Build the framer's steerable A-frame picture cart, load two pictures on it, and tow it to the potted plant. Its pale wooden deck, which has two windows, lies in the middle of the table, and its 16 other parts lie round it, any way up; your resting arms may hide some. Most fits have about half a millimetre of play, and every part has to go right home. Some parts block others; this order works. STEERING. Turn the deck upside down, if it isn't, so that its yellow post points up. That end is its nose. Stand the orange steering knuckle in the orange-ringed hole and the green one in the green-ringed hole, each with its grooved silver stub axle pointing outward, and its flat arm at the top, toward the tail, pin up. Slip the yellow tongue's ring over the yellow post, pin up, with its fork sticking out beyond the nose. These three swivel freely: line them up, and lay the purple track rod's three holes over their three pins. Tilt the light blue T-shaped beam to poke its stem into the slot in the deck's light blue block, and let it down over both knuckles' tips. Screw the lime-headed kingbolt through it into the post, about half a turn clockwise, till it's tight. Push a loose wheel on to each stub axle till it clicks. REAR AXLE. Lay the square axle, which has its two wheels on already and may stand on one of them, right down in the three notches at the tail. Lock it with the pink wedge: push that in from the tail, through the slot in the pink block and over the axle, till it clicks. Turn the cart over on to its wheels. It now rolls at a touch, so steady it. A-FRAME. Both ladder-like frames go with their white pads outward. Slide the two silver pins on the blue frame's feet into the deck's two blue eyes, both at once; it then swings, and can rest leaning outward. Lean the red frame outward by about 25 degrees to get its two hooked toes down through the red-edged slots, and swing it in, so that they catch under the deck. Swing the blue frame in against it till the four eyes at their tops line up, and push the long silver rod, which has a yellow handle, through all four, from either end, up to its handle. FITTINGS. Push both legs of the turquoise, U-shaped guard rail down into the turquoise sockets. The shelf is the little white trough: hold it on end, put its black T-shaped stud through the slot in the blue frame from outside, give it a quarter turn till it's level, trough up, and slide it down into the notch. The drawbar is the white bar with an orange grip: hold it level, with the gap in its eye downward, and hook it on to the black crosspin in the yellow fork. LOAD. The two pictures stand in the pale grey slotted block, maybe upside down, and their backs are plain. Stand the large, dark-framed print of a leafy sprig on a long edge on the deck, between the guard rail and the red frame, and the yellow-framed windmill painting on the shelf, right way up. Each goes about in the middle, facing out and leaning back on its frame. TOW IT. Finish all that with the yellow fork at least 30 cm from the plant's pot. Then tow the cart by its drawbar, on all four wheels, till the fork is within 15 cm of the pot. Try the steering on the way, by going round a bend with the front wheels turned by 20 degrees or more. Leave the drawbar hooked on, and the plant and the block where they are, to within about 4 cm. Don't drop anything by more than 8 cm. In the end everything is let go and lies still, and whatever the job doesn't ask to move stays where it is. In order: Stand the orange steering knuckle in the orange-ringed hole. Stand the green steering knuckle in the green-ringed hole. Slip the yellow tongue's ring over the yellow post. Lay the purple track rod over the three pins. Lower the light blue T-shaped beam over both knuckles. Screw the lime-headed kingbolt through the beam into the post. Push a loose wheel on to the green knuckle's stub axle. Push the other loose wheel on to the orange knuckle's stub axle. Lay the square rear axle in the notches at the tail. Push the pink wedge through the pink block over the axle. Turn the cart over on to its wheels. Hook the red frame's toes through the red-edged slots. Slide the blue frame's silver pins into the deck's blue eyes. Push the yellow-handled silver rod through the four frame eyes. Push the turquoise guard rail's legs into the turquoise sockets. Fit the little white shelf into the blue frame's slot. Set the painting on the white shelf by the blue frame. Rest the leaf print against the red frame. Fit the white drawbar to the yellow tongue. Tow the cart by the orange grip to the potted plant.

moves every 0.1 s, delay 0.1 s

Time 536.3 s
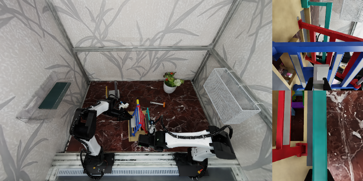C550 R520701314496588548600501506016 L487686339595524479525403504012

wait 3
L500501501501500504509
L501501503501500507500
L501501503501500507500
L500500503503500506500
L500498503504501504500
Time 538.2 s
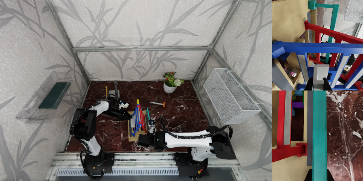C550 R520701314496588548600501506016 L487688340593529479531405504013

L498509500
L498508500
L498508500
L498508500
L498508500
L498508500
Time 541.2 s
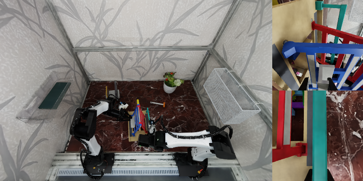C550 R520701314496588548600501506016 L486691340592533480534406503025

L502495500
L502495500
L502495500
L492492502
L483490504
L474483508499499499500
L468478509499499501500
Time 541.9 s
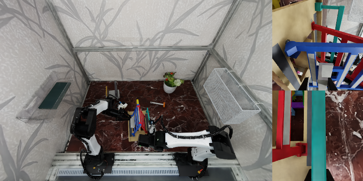C550 R520701314496588548600501506016 L482690342593533481534406502025

L467463519501497509500
L467450527502496516500
L464447539504493524500
L459451544503490530500
L455466546502487533500
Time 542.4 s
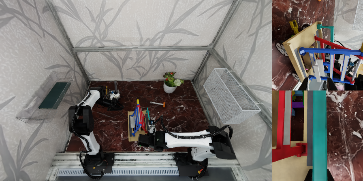C550 R520701314496588548600501505016 L467674360584554494554416492025

L453481548501484535500
L451500549499483535508
L449509552500482536508
L448518554501483536508
L447523555502483536500
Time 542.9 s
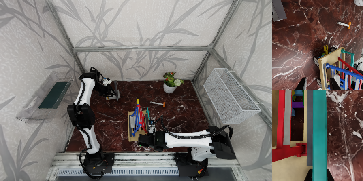C550 R520701314496588548600501505016 L451670381555583511583445496033

L449531553503484535505
L450536554505484534500
L454542551507485531500
L459545551509487529500
L474528537509491520500
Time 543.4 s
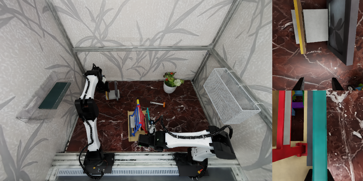C550 R520701314496588548600501505016 L431688402510597520598487512039

L487513524507495512500
L496499514506497505500
L500494509505498502500
L503495506503498501500
L504496504
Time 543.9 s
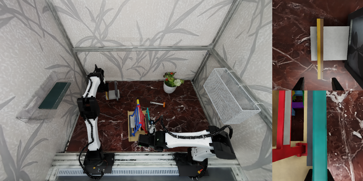C550 R520701314496588548600501505016 L427692407499597525599497515039

L504496503
L503496503
L501496502
L500496502
L500497502
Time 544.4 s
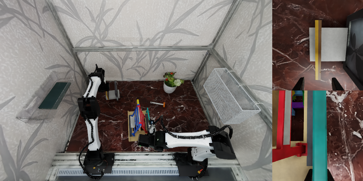C550 R520701314496588548600501505016 L428692407498597525599497516039

L500497502
hold
hold
L500502498
L500502498
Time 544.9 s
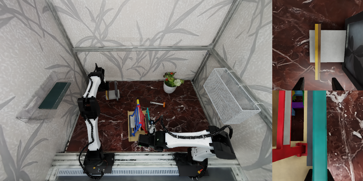C550 R520701314496588548600501505016 L428691408498596527599497517039

L500503498
L500502498
L500503498
L500503498
L500502498
L500502498
L500502498
L500502499
L500502499
L500512501
L500520504500501499500
L499519505
L499516509
L500513511503501499500
L500513511503501499500
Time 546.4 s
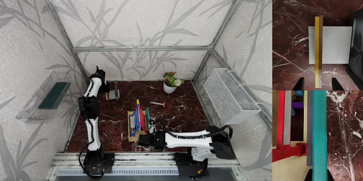C550 R520701314496588548600501505016 L428697407498597524599498517039

L501513509
L501510508
L501508507
L501507508
L501508507
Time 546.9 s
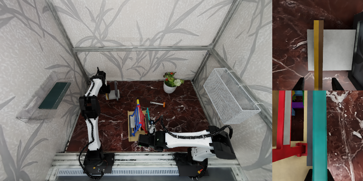C550 R520701314496588548600501505016 L428702409498597525599497516039

L501508507502501499495
L501508506501501499495
L501506505501501499495
L501503504502501499495
L501500505502501499495
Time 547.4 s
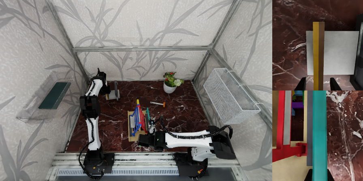C550 R520701314496588548600501505016 L428704410498597524599497516031

L501499504502501499495
L501497505502501499495
L501497505
L501497505
L500497504
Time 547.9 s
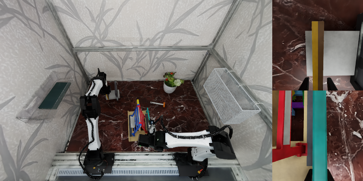C550 R520701314496588548600501505016 L428705410499597524599497516025

L500497504
L499498503
L499498502
hold
hold
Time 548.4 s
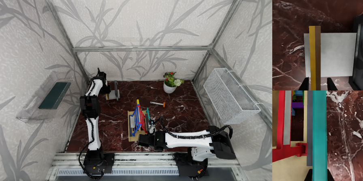C550 R520701314496588548600501505016 L428704411500597526599496515025

hold
L499500500500500500491
L499500500500500500491
L499500500500500500485
L500500500500500500488
L500500500500500500491
L500500500500500500492
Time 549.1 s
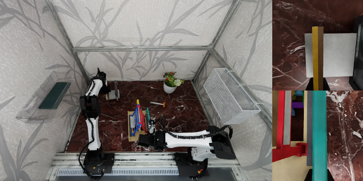C550 R520701314496588548600501505016 L428704411500597526599496515009

L500500500500500500495
L500500500500500500495
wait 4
L501486498
L501472497
L506464481
L510465464
L518467440497501501491
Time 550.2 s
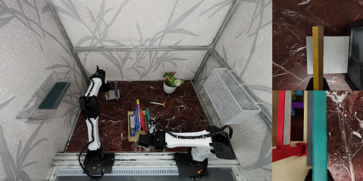C550 R520701314496588548600501505016 L428699408500597526599496515009

L523457432
L531450432503501501491
L535450434504500501492
L534458433503499501492
L533466429
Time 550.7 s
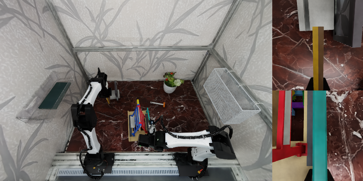C550 R520701314496588548600501505016 L438685385501597526599495512009

L534471427499498502492
L535472427499498503492
L536475427498498503492
L536478427498497503491
L537482429497495504491
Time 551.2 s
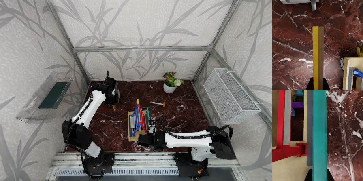C550 R520701314496588548600501505016 L459671357503596527600495505009

L538485431497494504492
L540489436497493505491
L541489441499493504492
L538490455501492504491
L535494467501491504491
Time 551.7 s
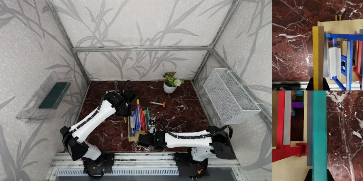C550 R520701314496588548600501505016 L480667335503597523600496500009

L525504482501491505492
L516510490501491505492
L502507495502493504492
L496501498503494503491
L493497500504496502491
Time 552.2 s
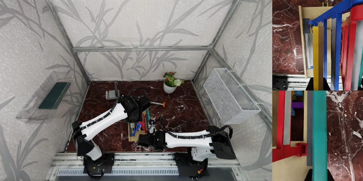C550 R520701314496588548600501505016 L492669328500598522600498506009

L493497500504497502491
L493497500503498502491
L493497499503499503491
L494497499503499502491
L494498498
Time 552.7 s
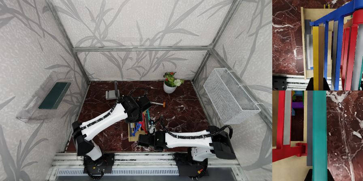C550 R520701314496588548600501505016 L492669328499597524600499508009

L494498498
L495499498
L496500498
L498501498
L499502499
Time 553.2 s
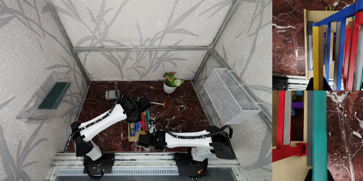C550 R520701314496588548600501505016 L491668328498597526600500508009

hold
hold
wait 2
L500502500
L499505500
L500506501
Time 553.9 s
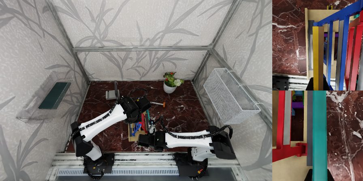C550 R520701314496588548600501505016 L490669328497597525600501508009

L501506502500500498492
L503507503500500497492
L503505502500501497492
L504505502500501497492
L504506502500501497492
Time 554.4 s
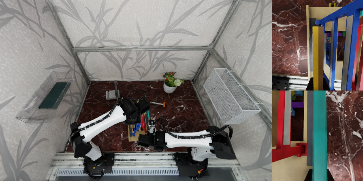C550 R520701314496588548600501505016 L489672327497597525600501508009

L503506502
L503507502
L503507503
L503506503
L503504503
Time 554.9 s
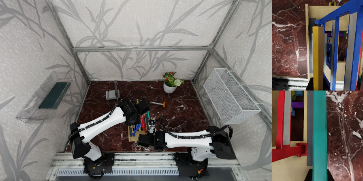C550 R520701314496588548600501506016 L489674327498597525600500508009

L503504503
L503504502
L503504502
L503504502
L502504501
L502503500
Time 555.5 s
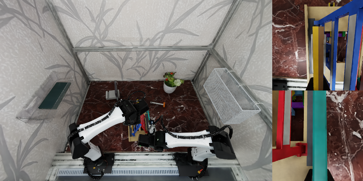C550 R520701314496588548600501506016 L489674327499597525600499508009

L501503500
L501503500
L501502500
L500500500
L500500500500500500514
L500500500500500500509
L500500500500500500507
L500498500
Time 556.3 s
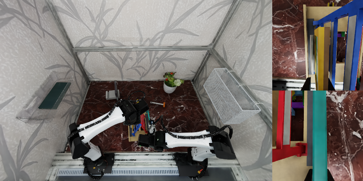C550 R520701314496588548600501506016 L489675328500597525600498507018

L500497500
L500497500
L500497500
L500497500
L500497500
L500488497
L501480495
L501473493
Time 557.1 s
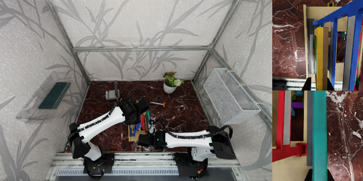C550 R520701314496588548600501506016 L489672328500597525600498507018

L498473491
L494473494500499501500
L491472498502499501500
L483477519505498501500
L476482538509498501500
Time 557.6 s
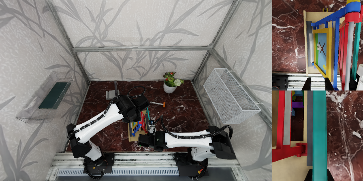C550 R520701314496588548600501506016 L490661327503596527600495507018

L467491558510497505500
L466494568512499507500
L471498571513501506504
L475501572515503505500
L477504571516503503509
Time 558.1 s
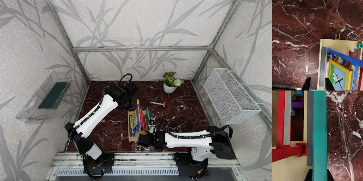C550 R520701314496588548600501506016 L475659351496593536599499515021

L478507570516503503506
L478514570516503503507
L478518572516503503500
L479520571516502503509
L480518572517502502507
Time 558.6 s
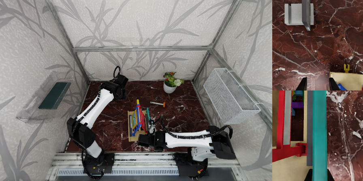C550 R520701314496588548600501506016 L463667375492588548599500515034

L481520571518502502508
L480522572518501502500
L480526572518501501500
L480528573518501501500
L483529566517501501500
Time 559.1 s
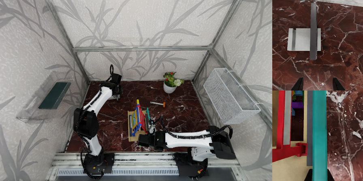C550 R520701314496588548600501506016 L454678396489581558599501517041

L486528560517502500500
L495514542514502499500
L500502527512503499500
L505491516510502498500
L505491511508502498500
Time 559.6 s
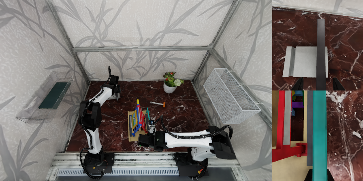C550 R520701314496588548600501506016 L448689411487575565599502517041

L504494507506502498500
L504495506505502499500
L503495504504501499500
L502494504503500499500
L501495502
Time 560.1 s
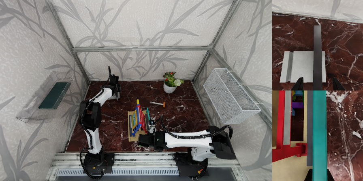C550 R520701314496588548600501506016 L449688414489571569599500516041

L501496500
L501497499
L500498499
L500498499
L500498499
L500498499
L500498499
L500498499
L500498499
L499498499
L499498499
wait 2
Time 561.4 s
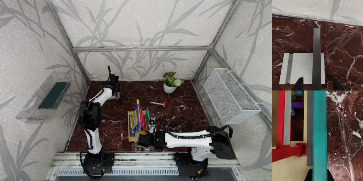C550 R520701314496588548600501506016 L449688414489571570599499516041

hold
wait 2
L498508507
L498514513
L498514513
L497519518
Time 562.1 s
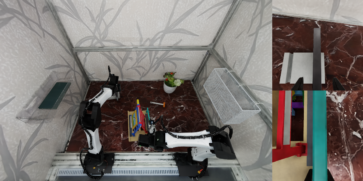C550 R520701314496588548600501506016 L449688414489571570599499516041

L497520520
L497519521
L498517519
L499513516
L499512516
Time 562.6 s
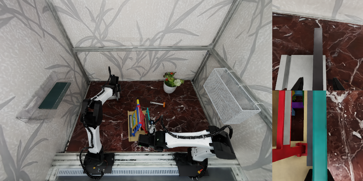C550 R520701314496588548600501505016 L449693417489572569599499517041

L498513516
L498514517
L498515516501501501491
L499514515501501501491
L499512512501502501491
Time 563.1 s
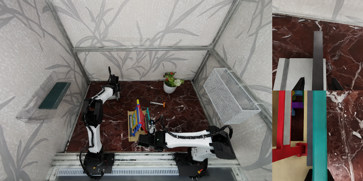C550 R520701314496588548600501505016 L448695420489571569599499517033

L499509511
L499509510
L499509510
L499509510
L499509508
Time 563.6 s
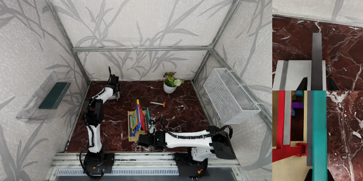C550 R520701314496588548600501505016 L448696421489571570599499516030

L499506504
L500501502
L500498502
hold
hold
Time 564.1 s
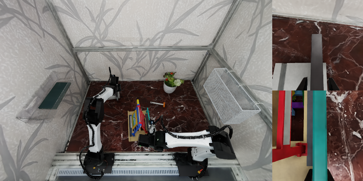C550 R520701314496588548600501505016 L448697423490571570599499515030

hold
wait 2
L500501499499499500491
L500501499499499500491
L500501499499499500483
L500502498499499500485
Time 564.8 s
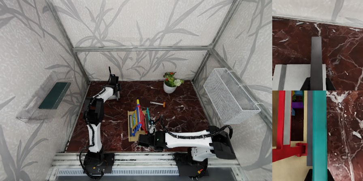C550 R520701314496588548600501505016 L448696423490570571599499515015

L500503497499499500489
L500503497499500500489
L500503497499500500494
L500503498499500500494
L500503498499500500494
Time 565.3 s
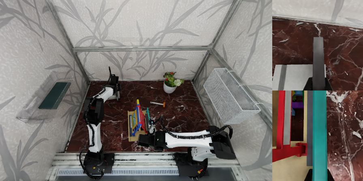C550 R520701314496588548600501505016 L448696423490570571599499515015

L500503498
L500503498
L500503498
L500503498
L500503498
L500503498
L500503498
L500503498
L500502498
L500503498
L500503498
L500502498
L500502498
L500494498
L500486498
R501500500500500499516 L500476498
R500500500500500499516 L500467498
R501500500500500499511 L513453495505500491490
L525439494512499482490
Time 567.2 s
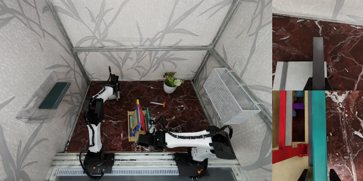C550 R520701314495587548600503504030 L448696422489573567599500516015

R502492496 L550422489518498472490
R502484491500498498500 L574406487523499464490
R503477486 L591397483525501456490
R506474483500498497500 L593395480526503453490
R509470482500499497500 L574401474522501451490
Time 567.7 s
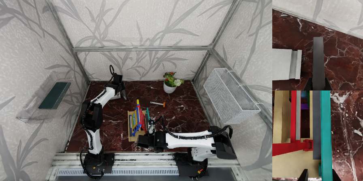C550 R518695311493588548600505505030 L472678411513566574592464516014

R511467482500500496500 L560406472518500451490
R513459487501502498500 L556408466515502450490
R515452491502503499500 L558406460514505448490
R518440501504507506500 L560407450512508447490
R520432508505510512500 L557406444510510446490
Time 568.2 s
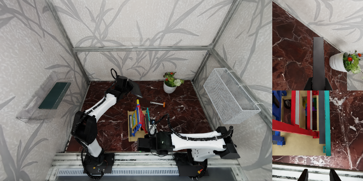C550 R517680307490587548599509504030 L489663397538551577565426517014

R522427514507513519500 L550409438507513445490
R521425518508515523500 L545411433505515445490
R520428521510517527500 L536419435503516449490
R518430523510519529500 L530425437503516453490
R516437524511521531500 L521431451504514461490
